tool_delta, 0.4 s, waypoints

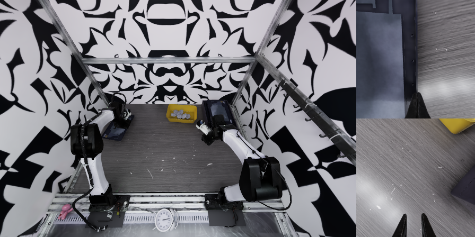R 172 699 387, -31 90 32, 73 1 69, 21. L -384 766 519, 6 97 22, 98 -1 -19, 2. Camera 801, 0 78 62, 100 -1 0

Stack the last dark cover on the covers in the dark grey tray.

R500500500500500500501 L494526422498500514498
